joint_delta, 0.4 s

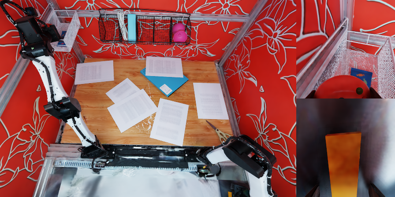R joints -145 90 44 -41 -2 -43, -196 -450 10, -1 -5 -100, -98 21 0, 60. L joints 26 118 144 -44 7 2, 516 535 449, 91 31 -29, 33 -94 2, 64. Camera -121 23 939, 47 0 -88, 3 -100 2

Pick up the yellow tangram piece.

R500500500500500500499 L494523534485505515488
